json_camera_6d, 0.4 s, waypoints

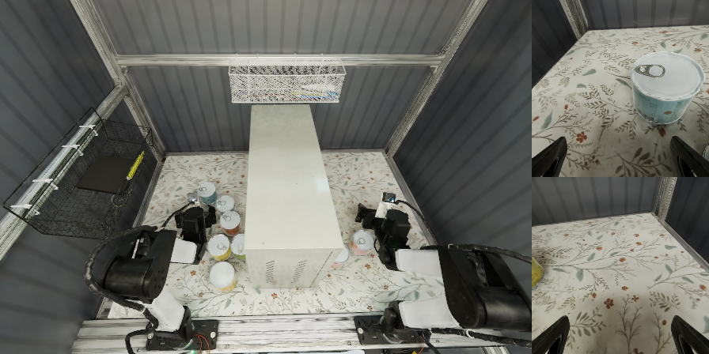R 406 118 824, 16 -47 87, 98 15 -10, 91. L -275 128 858, -31 -41 86, 95 -13 29, 91. Camera 794, -1 -63 -77
{"right": {"position": [0.406, 0.118, 0.824], "rotation": [0.087, -0.871, -0.484, 0.983, 0.154, -0.100], "gripper": 0.091}, "left": {"position": [-0.275, 0.128, 0.858], "rotation": [0.008, -0.905, -0.426, 0.950, -0.126, 0.286], "gripper": 0.091}}

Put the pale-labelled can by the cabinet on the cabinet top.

{"right": {"position": [0.384, 0.104, 0.837], "rotation": [0.012, -0.893, -0.450, 1.000, 0.006, 0.015], "gripper": 0.091}, "left": {"position": [-0.276, 0.131, 0.845], "rotation": [0.037, -0.904, -0.425, 0.976, -0.058, 0.209], "gripper": 0.091}}
